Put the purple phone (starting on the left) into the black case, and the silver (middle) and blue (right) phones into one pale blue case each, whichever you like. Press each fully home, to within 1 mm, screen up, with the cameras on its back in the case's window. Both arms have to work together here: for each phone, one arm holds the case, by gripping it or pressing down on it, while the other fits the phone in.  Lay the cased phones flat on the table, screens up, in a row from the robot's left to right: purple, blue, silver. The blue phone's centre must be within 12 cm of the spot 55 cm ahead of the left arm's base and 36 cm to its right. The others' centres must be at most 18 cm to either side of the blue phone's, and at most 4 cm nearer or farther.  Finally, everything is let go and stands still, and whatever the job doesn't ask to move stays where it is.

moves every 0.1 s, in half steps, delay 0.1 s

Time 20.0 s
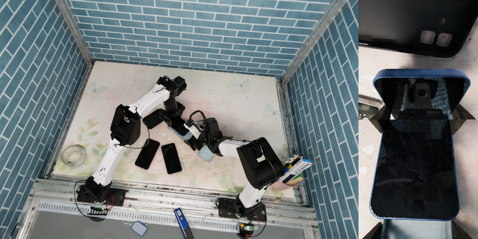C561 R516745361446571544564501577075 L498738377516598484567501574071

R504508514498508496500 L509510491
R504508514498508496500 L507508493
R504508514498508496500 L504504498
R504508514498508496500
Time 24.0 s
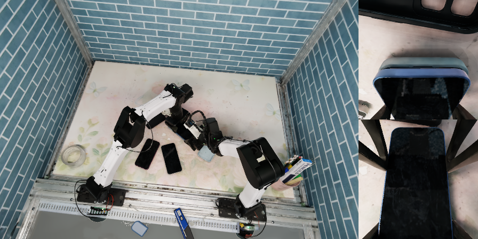C561 R516745361446571544564501577075 L504744371515597483566503575072

R504508514498508496500 L500514500498500502508
R504508514498508496500 L502516502
R504508514498508496500 L498516498
R504508514498508496500 L496510498
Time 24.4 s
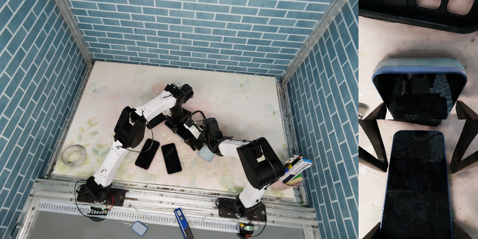C561 R516745361446571544564501577075 L505744372515597484566502575082

R504508514498508496500 L496480498
R504508514498508496500 L498450498
R504508514498508496500 L498432500
R504508514498508496500 L496426498
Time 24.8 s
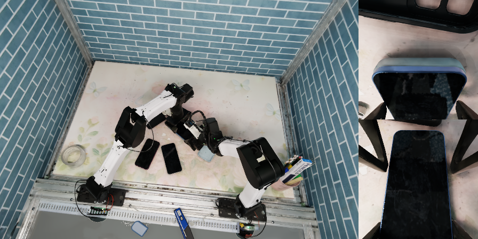C561 R516745361446571544564501577075 L505742372515597484566502575082

R504508514498508496500 L491452491
R504508514498508496500 L488478483494500505500
R504508514498508496500 L488502483495500507466
R504508514498508496500 L492510487494500505466
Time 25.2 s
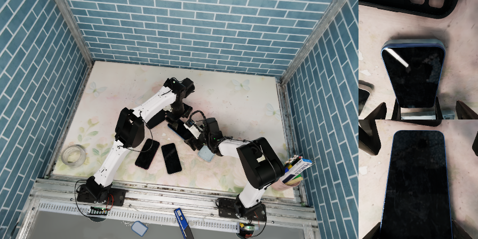C561 R516745361446571544564501577075 L506735373516598485566501575074

R504508514498508496500 L495520491496500502474
R504508514498508496500 L495528494498500502491
R504508514498508496500 L498534496500500500495
R504508514498508496500 L502528502
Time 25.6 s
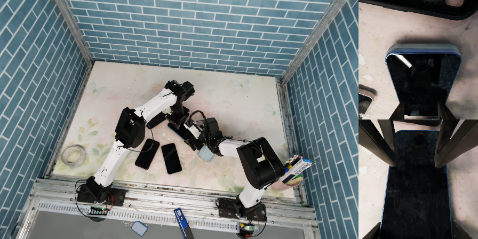C561 R516745361446571544564501577075 L505740371513597482566505575041

R504508514498508496500 L505520506
R504508514498508496500 L507514507506500495500
R504508514498508496500 L502516504
R504508514498508496500 L503516506
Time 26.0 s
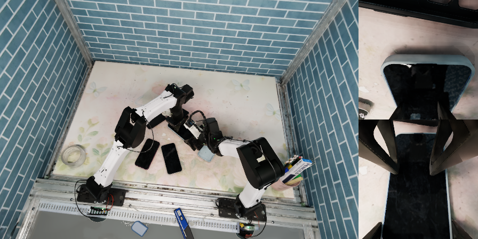C561 R516745361446571544564501577075 L504744370514597482566505575040

R504508514498508496500 L502518504
R504508514498508496500 L502520504
R504508514498508496500 L502520504
R504508514498508496500 L502520504
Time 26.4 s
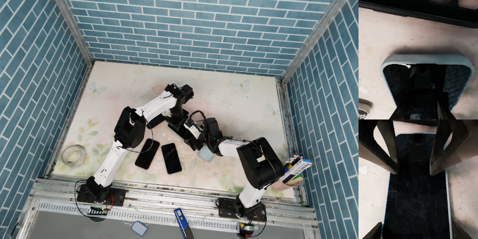C561 R516745361446571544564501577075 L504744370514597482566504575040

R504508514498508496500 L502520504
R504508514498508496500 L502520504
R504508514498508496500 L502520504
R504508514498508496500 L502520504
R504508514498508496500 L502520504
R504508514498508496500 L502520504
R504508514498508496500 L502520504
R504508514498508496500 L502520504
R504508514498508496500 L502520504
R504508514498508496500 L502520504
R504508514498508496500 L502520504
R504508514498508496490 L492498497496500504500
R504508514498508496490 L481478490493502507500
R504508514498508496490 L467444492491502509500
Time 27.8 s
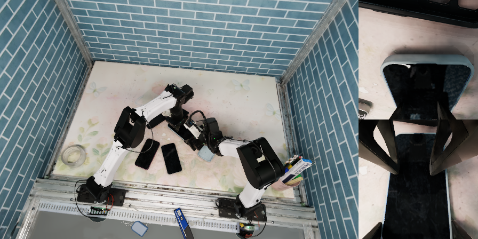C561 R516745361446571544564501577075 L504744370514597482566504575040

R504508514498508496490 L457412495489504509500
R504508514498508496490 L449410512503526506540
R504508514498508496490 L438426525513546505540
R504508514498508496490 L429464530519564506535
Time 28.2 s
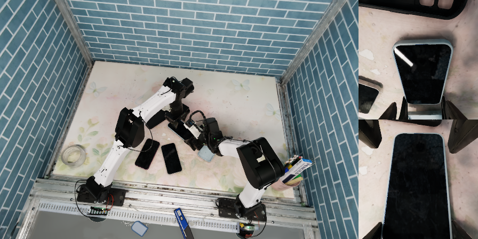C561 R516745361446571544564501577075 L503734372513598482570504571069

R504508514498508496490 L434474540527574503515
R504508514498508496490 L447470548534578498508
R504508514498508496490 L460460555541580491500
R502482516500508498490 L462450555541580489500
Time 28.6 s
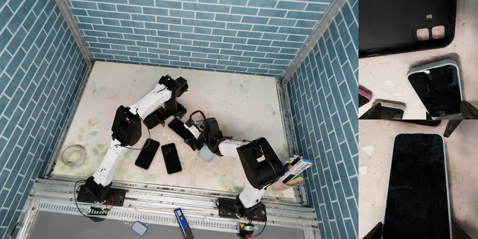C561 R516745361446571544564501577075 L494735375504599486589503545093

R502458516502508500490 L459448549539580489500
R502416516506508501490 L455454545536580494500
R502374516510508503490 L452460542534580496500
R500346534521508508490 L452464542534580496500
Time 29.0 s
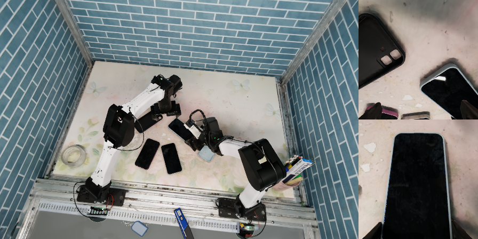C561 R517744359447574541564503577075 L487733379504600495599496510093

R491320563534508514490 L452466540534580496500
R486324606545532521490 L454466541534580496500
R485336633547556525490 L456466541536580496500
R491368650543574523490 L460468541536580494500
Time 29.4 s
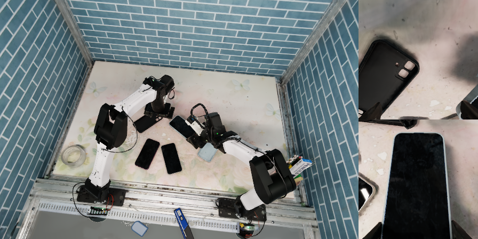C561 R518733359450575542568503574075 L479734381505600501596496474093

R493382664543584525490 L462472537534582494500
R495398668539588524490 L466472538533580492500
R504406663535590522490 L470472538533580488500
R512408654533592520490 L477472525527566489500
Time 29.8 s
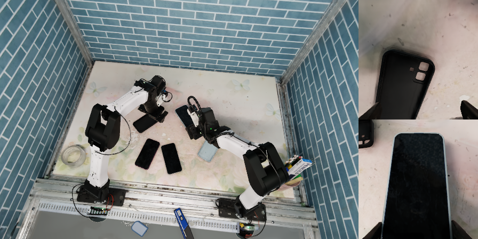C561 R520734372469577556588500548075 L472736382507600507581498441093

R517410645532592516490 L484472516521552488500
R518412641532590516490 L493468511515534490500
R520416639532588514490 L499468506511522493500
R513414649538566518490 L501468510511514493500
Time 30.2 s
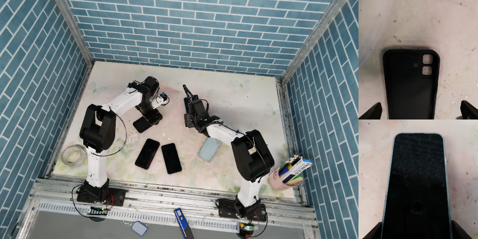C561 R523736386493578562599498513075 L468738382510599507565499424093

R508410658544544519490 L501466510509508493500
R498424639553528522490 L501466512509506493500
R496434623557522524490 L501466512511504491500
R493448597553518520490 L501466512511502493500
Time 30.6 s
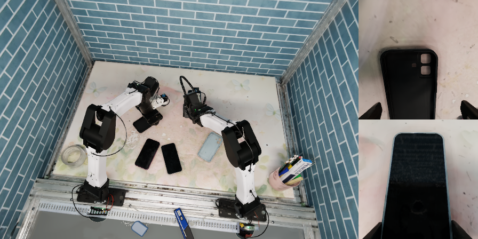C561 R524740398503577564600499497075 L468738382511599507563499422093

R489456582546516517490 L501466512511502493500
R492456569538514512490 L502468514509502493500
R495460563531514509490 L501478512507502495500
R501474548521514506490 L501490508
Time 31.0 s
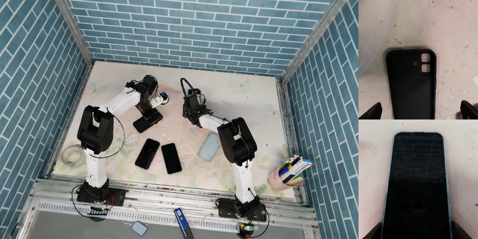C561 R523745402503574567600501495075 L468734382513599510562500421093

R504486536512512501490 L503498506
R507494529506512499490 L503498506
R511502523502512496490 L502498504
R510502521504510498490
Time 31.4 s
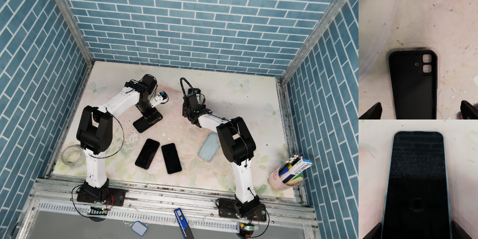C561 R523746403503574568600501494075 L468734383514598511561500421093

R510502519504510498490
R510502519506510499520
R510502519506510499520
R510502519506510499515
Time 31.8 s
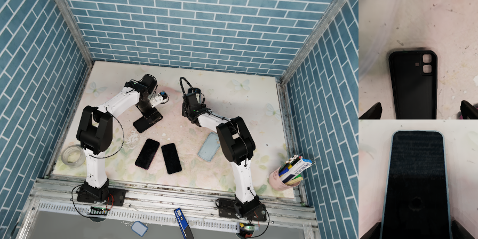C561 R524745404504574567600500494086 L468734383514598511561500421093

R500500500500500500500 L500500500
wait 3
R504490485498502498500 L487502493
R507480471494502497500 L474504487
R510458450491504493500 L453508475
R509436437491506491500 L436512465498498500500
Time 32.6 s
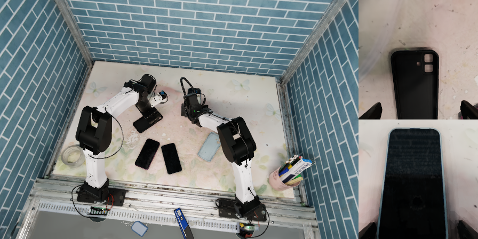C561 R524746402505575565600500493093 L466734383514598512562501421093

R524418443497508492500 L444512470
R538402461507510495500 L459510478
R553394504527514503500 L483510488
R557388540542514511500 L493510489
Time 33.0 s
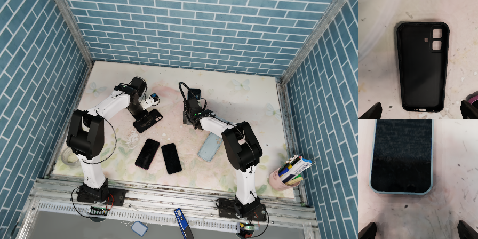C561 R528744388508583555600493496093 L458734379514598512563501423093

R546402551544514511500 L497510490
R528416553540512512500 L497510490
R502416554538508512500 L497510490
R490414553538506512500 L497510488
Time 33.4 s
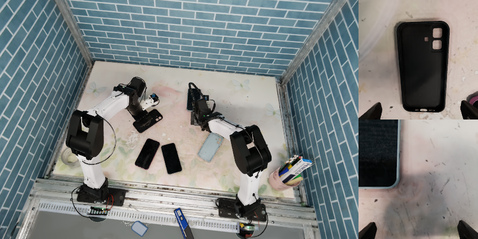C561 R537742386511582556599492492093 L458734379514598513563501422093

R488412556538506512500 L497508490
R488412554536506512500 L497504494
R488412554536506512500
R488412552536506512500
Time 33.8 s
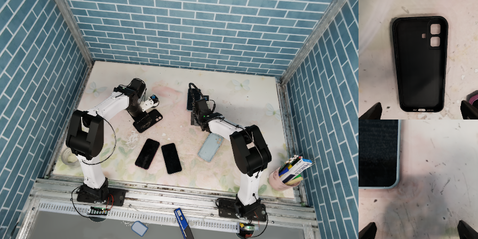C561 R537742386511582557599493492093 L457735378514598511562500422093

R488418550533506510500
R491436543527506509500
R494460533519506506500
R497478523513504505500
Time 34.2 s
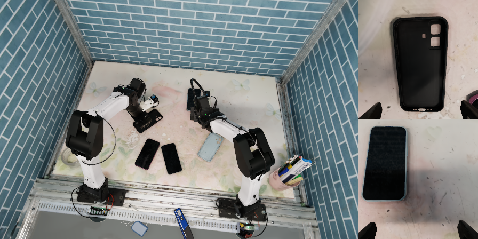C561 R535733390508575565600497491093 L457735378514598511562500422093

R497488512506502501500
R499496506
hold
hold
